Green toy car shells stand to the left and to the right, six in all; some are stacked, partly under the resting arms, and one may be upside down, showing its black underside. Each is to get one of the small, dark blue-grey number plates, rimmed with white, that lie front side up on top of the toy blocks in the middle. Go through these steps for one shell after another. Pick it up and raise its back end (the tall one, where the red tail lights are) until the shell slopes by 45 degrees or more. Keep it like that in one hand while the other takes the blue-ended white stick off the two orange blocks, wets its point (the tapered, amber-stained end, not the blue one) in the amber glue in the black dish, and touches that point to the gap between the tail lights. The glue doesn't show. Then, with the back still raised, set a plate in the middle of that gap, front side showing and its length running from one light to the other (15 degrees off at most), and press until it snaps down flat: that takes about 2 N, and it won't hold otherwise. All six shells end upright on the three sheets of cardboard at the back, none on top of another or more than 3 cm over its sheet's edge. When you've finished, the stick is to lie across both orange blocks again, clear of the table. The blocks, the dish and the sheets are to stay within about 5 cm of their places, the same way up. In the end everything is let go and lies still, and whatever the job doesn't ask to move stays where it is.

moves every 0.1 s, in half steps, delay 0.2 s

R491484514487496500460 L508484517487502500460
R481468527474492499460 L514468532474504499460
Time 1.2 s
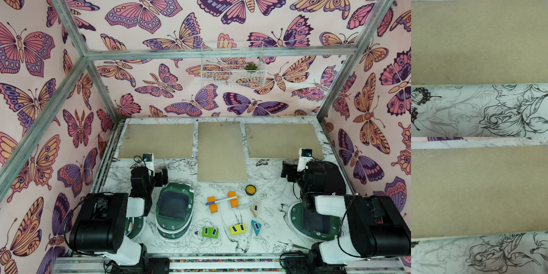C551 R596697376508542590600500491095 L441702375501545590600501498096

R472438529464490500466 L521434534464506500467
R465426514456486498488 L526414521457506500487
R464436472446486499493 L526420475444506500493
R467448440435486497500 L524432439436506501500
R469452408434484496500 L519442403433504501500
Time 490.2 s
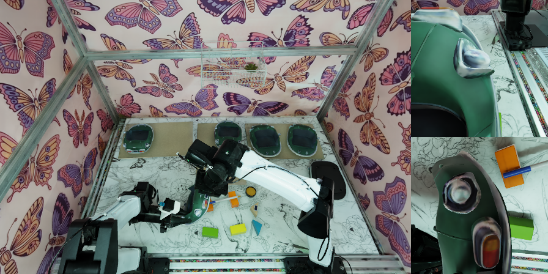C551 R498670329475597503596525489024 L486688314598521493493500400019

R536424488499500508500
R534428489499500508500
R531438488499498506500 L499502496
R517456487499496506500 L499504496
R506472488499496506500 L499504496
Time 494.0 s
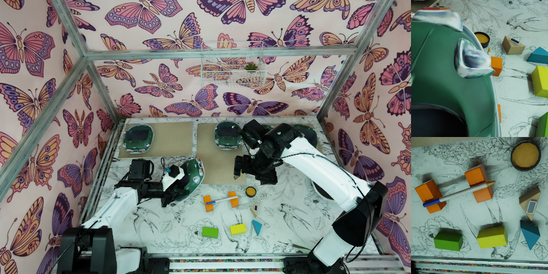C551 R538669341480598502597520485095 L482685340588544517528480406019

R578520526499488496500 L482490595497464525490
R578520526499488496500 L480490596497464525490
R577518524501488494500 L480490596497464525490
R577518524501488494500 L479496594495462526490
R578518526501488494500 L478500593495462526490
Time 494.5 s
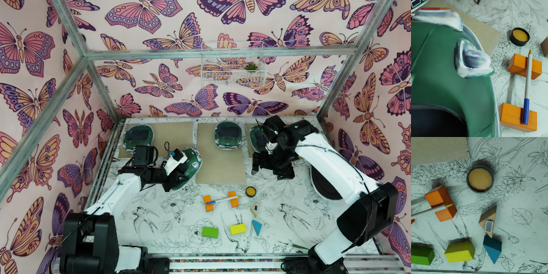C551 R555673348483599501597516484095 L481683354578557526545478414019

R579520528500490493500 L475504592495462526490
R579522528500490493500 L473508593497462525490
R579528528497488492500 L473512593497462525490
R580534529496488491500 L473512593497462525490
R582536531493488490500 L475512595498462527490
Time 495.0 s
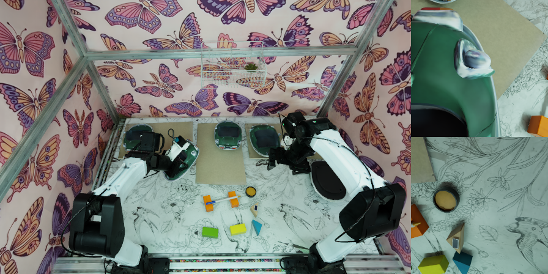C551 R571675354485599504598515485095 L479685367564570532562477425019

R582536531493490490500 L475512595499462526490
R581532534496490491500 L473512593499460526490
R582526538498490491500 L472512595498460527490
R582522541498490491500 L472512595499460528490
R582522541498490491500 L469510594499460528490
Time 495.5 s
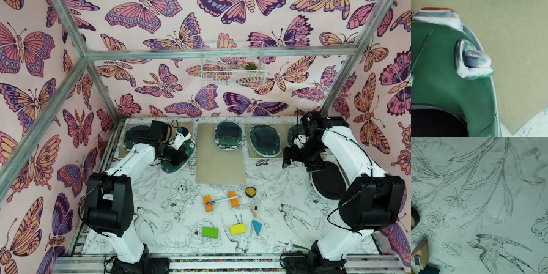C551 R588681359489599501598511486095 L477690381549580534575480437019

R583524540497490492500 L468512590499460528490
R584526537497490492500 L467514588499460528490
R584526537497492492500 L467514588499460528490
R582526535497492492500 L467514586498460530490
R582526535497492492500 L467514586498460530490
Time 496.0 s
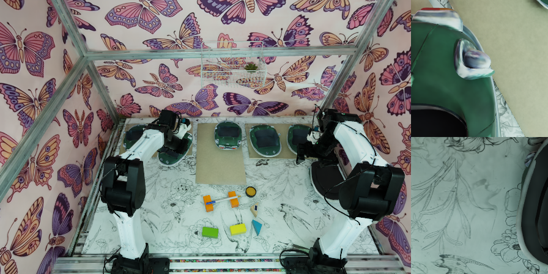C551 R605685366493600501599507487095 L475694395532588535587487452019

R584528537497492492500 L466514581498460530490
R585528535495492494500 L466518574496462528490
R584530534494492492500 L466520567496464528490
R582530531492492493500 L466520561497468525490
R555526516492492496500 L469514542500474523490
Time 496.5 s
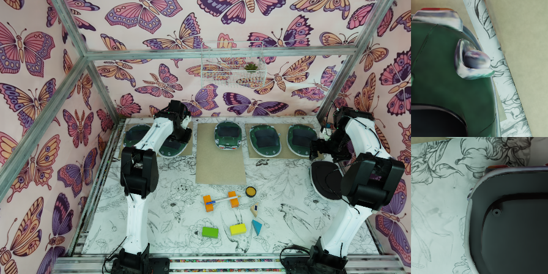C551 R622688374498600502599502487095 L474698410517593533594495467019

R526520505492492499500 L475522537500478520490
R504514495491494502500 L478528534502482519490
R498510494493496500500 L482524539507486515490
R496510495493496500500 L483530531507488515490
R496510495493496500500 L481526525505488514490
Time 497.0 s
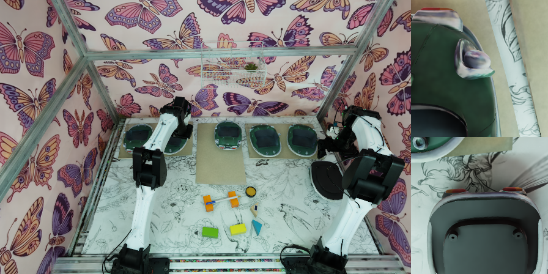C551 R632691377501600502599499489095 L473703418509595530597499475019

R498510497494498502500 L482518532510488513490
R499510498 L483510533513488513490
R499506498 L483512528511488511490
L482516526511488511490
L483520528511488511490
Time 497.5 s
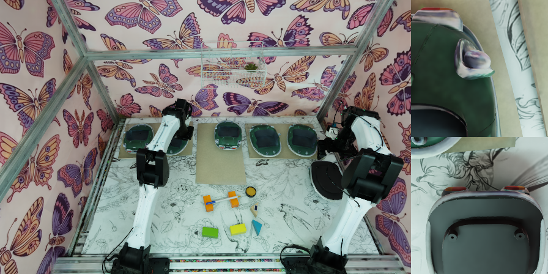C551 R631692377500600499599500490095 L473708419508596528597499475019

L483528528511490511490
L484532525509490511490
L484530522509490511490
L483528518506490511490
L483528518506490511490
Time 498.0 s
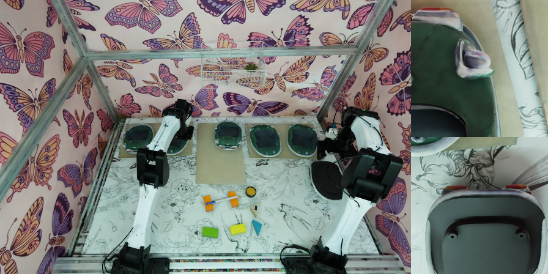C551 R631692376500600499600500490095 L473708420507595530597501476019

L484526515503490510490
L484526515504490509490
L485526514504490509490
L484524509502492509490
L488520504500492507490
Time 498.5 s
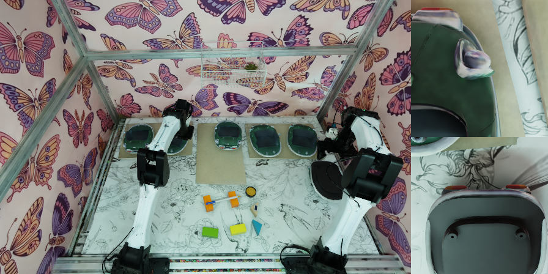C551 R631692376500600499600500490095 L472709422506595532597502476019

L490518500498494504490
L493516498
L494514495
L494512492
L496512491
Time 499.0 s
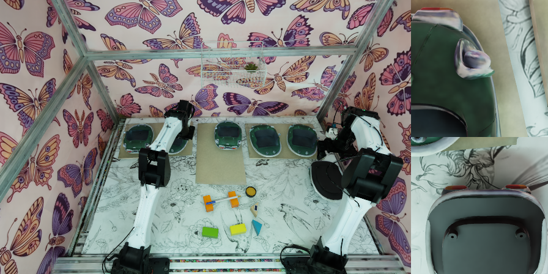C551 R631692376500600499600500490095 L472710423502594535598506479019

L496510491493500500490
L496508491
L496508491
L495506494
L495506494
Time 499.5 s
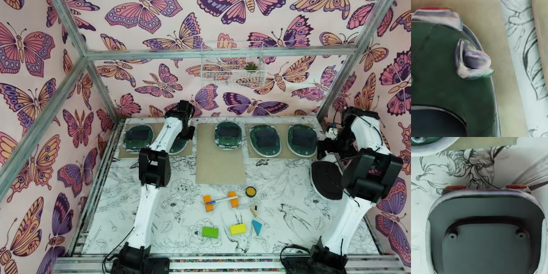C551 R631692376500600499600500490095 L472711424501594535598506479019

L495506494
L495506494
L495506494
L495506494
L495506494
L496504495
L496504495
L496504495
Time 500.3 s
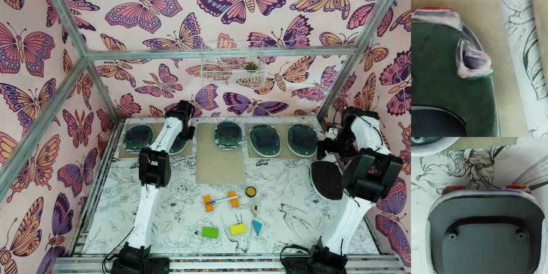C551 R631692376500600499600500490095 L472711424501594535598506479019

L496504495
L496504495
L496504495
L496504495
L496504495
L496504495
L498504494
L496502495
L496498495
L496498495498500501520
L496498495498500501520
L498498497500500500518
L508482514510502500500
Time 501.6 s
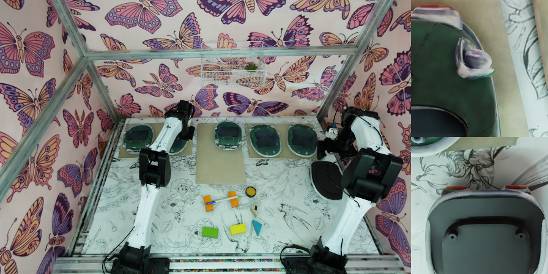C551 R631692376500600499600500490095 L472712422502595532598505479028

L508482514510502500500
L508482514510502500500
R506526498 L507464510510502500500
R515552496500498500500 L506446505510502500500
R512552493 L506446505510502500500
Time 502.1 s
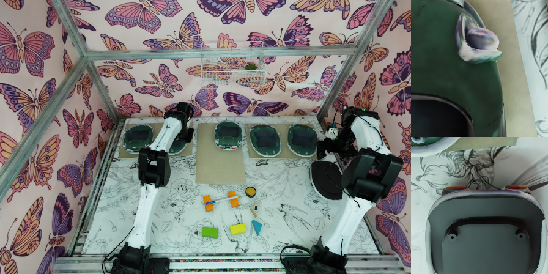C551 R631692377500600500600500490095 L471713421502596530598504479038

R511548494 L505428496510502500500
R510540500 L506412495511502501500
R508536497 L509410498513502500500
R502534493 L511398504519502498500
R502530493 L514388512524502499500
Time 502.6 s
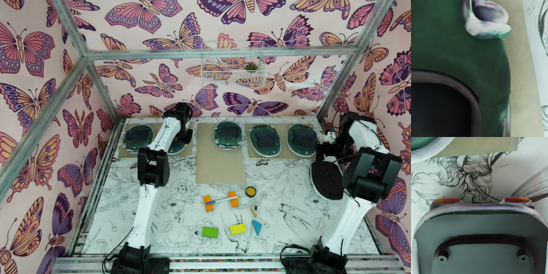C551 R632699377501600500600499490095 L469713417501597524598504480038

R501528492 L517382519528502497500
R503526490 L522376529532504496500
R501526489494496502500 L523372533536504495500
R500526487494496502500 L523370540539504495500
R500530487494498502500 L526372543541504494500
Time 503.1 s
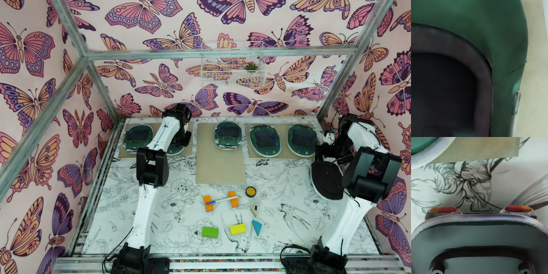C551 R633701378501600502600499491095 L468713412499599516598504480038

R499536486494498502500 L525378549541504494500
R500538487494498502500 L526384551541504494500
R500534487494498502500 L527386552541504494500
R501526489494498502500 L527384555544504494500
R500524487494498502500 L526388553541504494500
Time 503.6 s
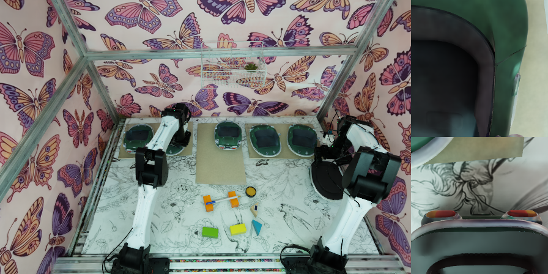C551 R633704377501600502600499491095 L467711410499599515598504480038

R500524487492498503500 L522400549538502494500
R499524486492498503500 L518428539529502495500
R499524486492498503500 L514466522516502498500
R499522486492498503500 L510500510
R500518490494500502500 L504516502
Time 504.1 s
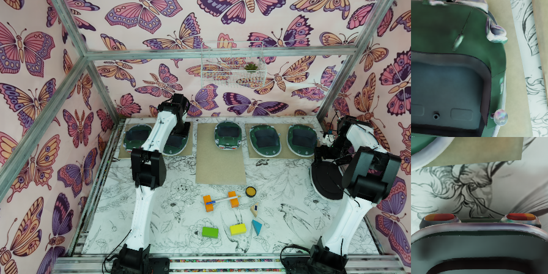C551 R633704377501600502600499492095 L469696416502595532598505481038

R499514496 L500518500
R498508497 L499518498
R499504498 L499518498
R499504498 L498518497
R499504498 L498518497
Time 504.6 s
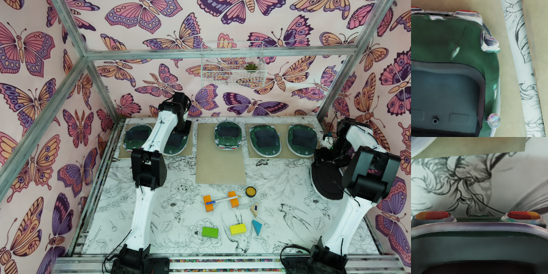C551 R633706376501600500600499492095 L470694417502594534598505480038

R499504498 L498518497
R499504498 L498518497
R499504498 L498516497
R499504498 L498514497
R499504498 L499508498
R499504498 L500504497
R499504498
R499504498
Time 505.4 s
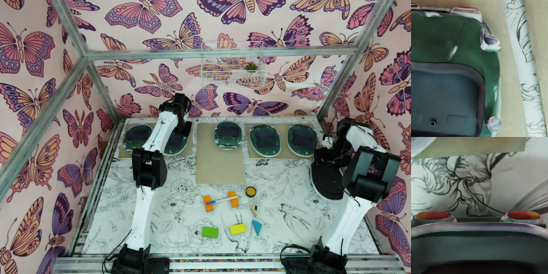C551 R633706376501600500600499492095 L470697417502594533598505480038

R499504498
R499504498
R499504498
R499504498
R499504498
R499504498
hold
L504516505500504500500
R499504498 L507536512500506500500
L511552517500508500500
L514564522503510500500
L515570519503508500500
L512564516503508498500
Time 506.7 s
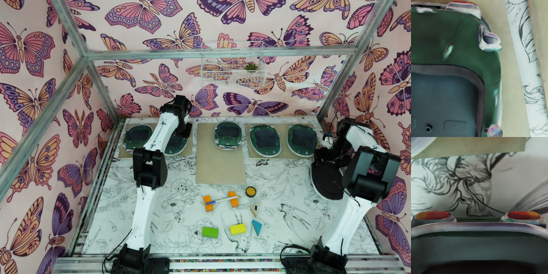C551 R633706376501600500600499492095 L470701418501595531598506479038

L513544517506506498500
L512524519508506497462
L513508517508504497462
L511504514506504498481
L511502514506504498481
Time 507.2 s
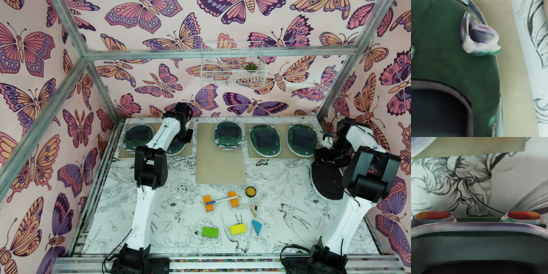C551 R633706376501600500600499492095 L470711418501595530597506477020

L511504514506504498481
L511496517506504498490
L509488518506504498490
L509488526506504498490
L508490527504504499490
L505492524
L504498515
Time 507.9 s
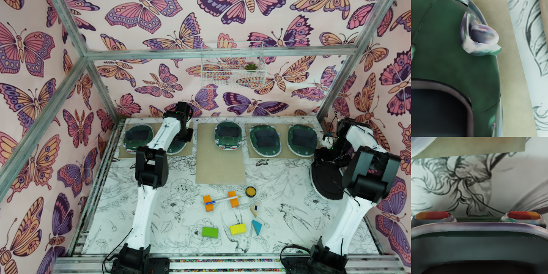C551 R633706376501600500600499492095 L471710420502595531597506477020

L502504506
L499510506
L499508506
L499508506
L499508506
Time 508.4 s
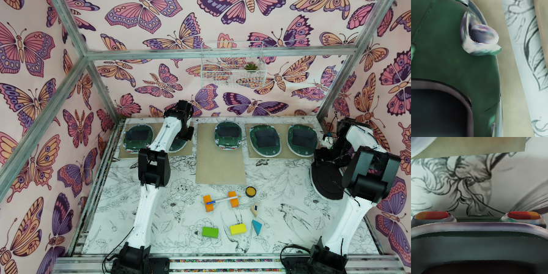C551 R633706376501600500600499492095 L471711422502595532597506476020

L499508506
L499508506
L501508504
L501506504
L501506504
L501506504
L501506502
L500506500
L499504498
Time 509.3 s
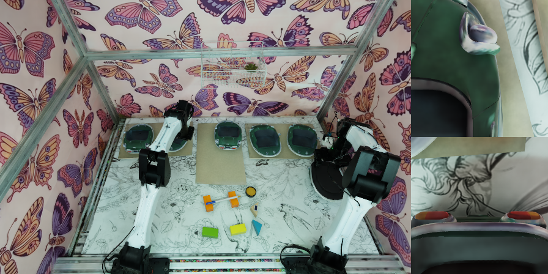C551 R633706376501600500600499492095 L472711423502594533597506475020

L499506498
L502506499
L502506499
L499504498
L499504498
L499504498
L499504498
L499502498
L500498497
L502498499499500498519
L499498498499500498519
L499498498499498498517
L499484496
L501482494
L500482493
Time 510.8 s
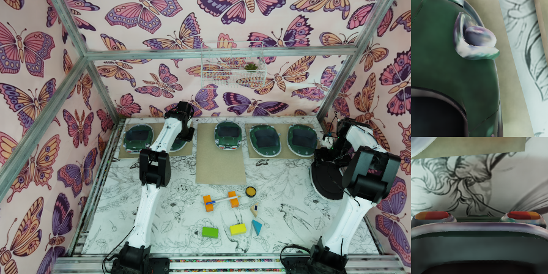C551 R633706376501600500600499492095 L472713424503594533597506475038

L497466487
L496448478
L494430472
L492410463
L491390459
L491374462509500498500
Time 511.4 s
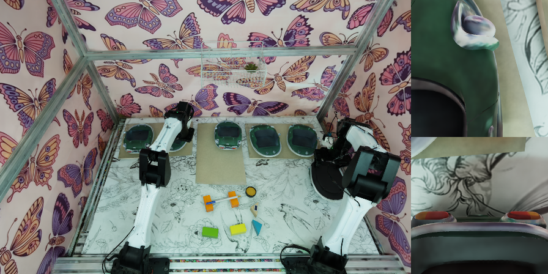C551 R633706376501600500600499492095 L471713422502595530597506475038

L493386475510500497500
L495410486510500497500
L499436496509500498500
L499452496507500500500
L500452497507500500500
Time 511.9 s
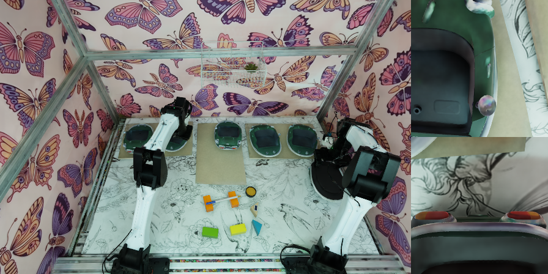C551 R633706376501600500600499492095 L470702416502595530597505475038

L499452498507500500500
L499454498507500500500
L498456501509500498500
L501464504509500498500
L500484503
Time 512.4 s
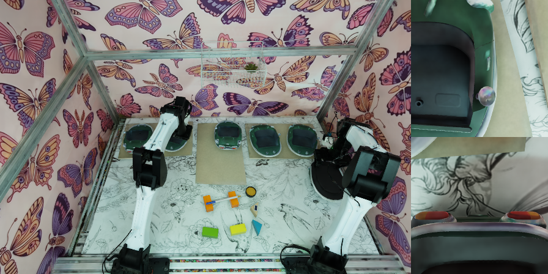C551 R633706376501600500600499492095 L470700416502595530597505475038

L501506502
L501520502
L501520502
L500518503
L498518501
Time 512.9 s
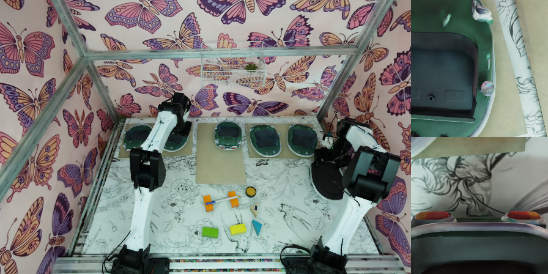C551 R633706376501600500600499492095 L470694416503594534597505475038

L500518500
L500516500
L500512500
L500512500
L500510500
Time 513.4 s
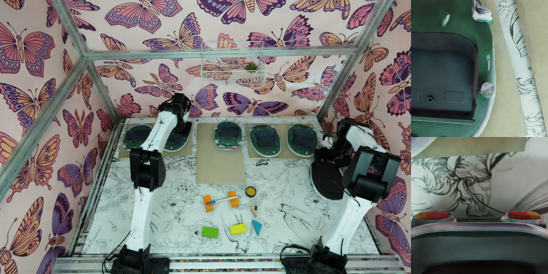C551 R633706376501600500600499492095 L470695416503594534597505475038

L500510500
L500508500
hold
hold
hold
hold
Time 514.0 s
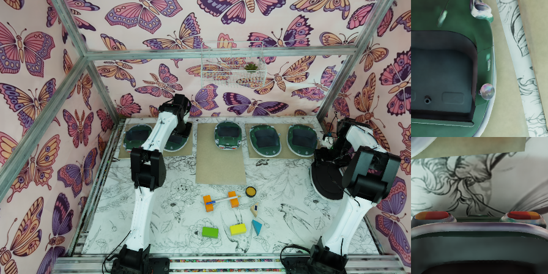C551 R633706376501600500600499492095 L470696416503595533597505475038

R499500498498500501489
R499496498498500501489
R499498498498500501485
R498500497498500501492
R499500496497500500495
R498500494
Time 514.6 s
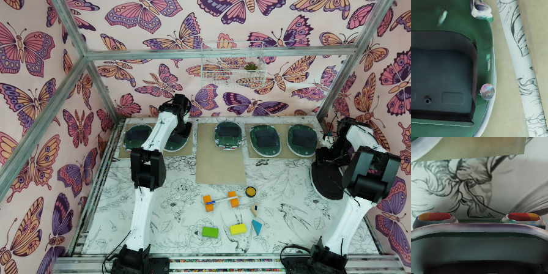C551 R633706377501600501600499492079 L470696416503594533597505475038

R498502494
R498502494
R498500494498500501460
R498502494498500501460
R500500493496500501460
R501500492496500501460
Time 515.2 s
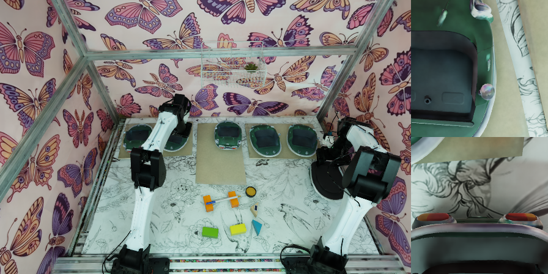C551 R633706377501600501600499492076 L470696416503594533597505475038

R498500491496500501460
R497472492 L510476487503506485506
R497444492 L522454473507514472506
R491416492498498504490 L532428453511520459500
R486388491504496505490 L533386454523522452500
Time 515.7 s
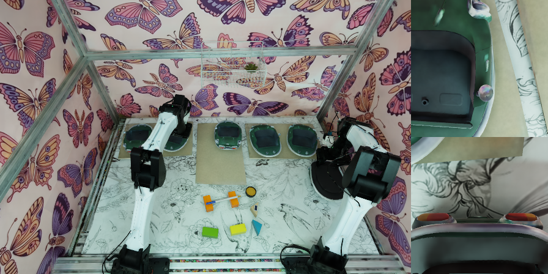C551 R633706377500600499600500492076 L472700413507596529596501473043

R463378491517492509490 L533368457533524447500
R439382489528488517490 L534374456534526449500
R439396486528488517490 L531408468527522459500
R427392490536484520490 L531426461525522463500
R419396496541480524490 L529432450525524463500
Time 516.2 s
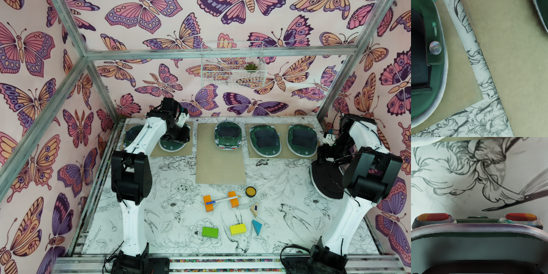C551 R629699374494600497600506493076 L475687402533588533590481462043

R423406498540482522490 L521436446522520466500
R420404504544480522490 L520420444526522465500
R419402509548480523490 L523416442530522464500
R423406508545482523490 L521428439527522467500
R418400508548482523490 L523432435529522465500
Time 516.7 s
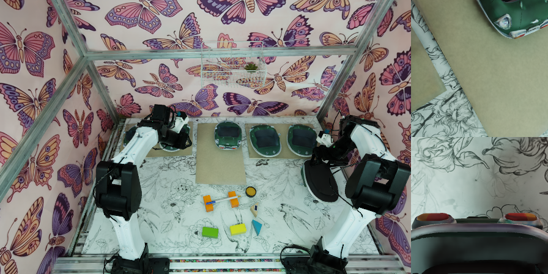C551 R616692369479598507598521501076 L479681391553578535581468451043

R412400507551480527490 L524432436532524463500
R419404506547482525490 L521440441528520468500
R415400507549480528490 L526430465530516464500
R412398507552480528490 L529422485532510460500
R418406505548482526490 L526430495529506462500
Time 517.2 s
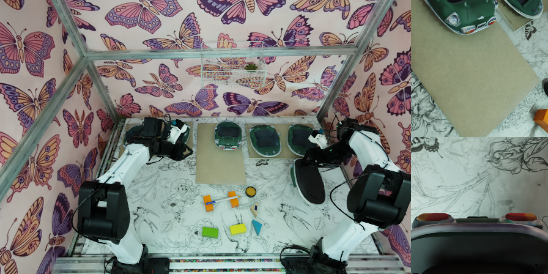C551 R603686366464591517593535513076 L482676377569563535568460439043

R414400503550480529490 L526424495527504459500
R410396504553480530490 L528412497527504457500
R418402502549482528490 L525414496525504461500
R413396501552482531490 L525408486526508458500
R410392501554482534490 L526404475526510455500
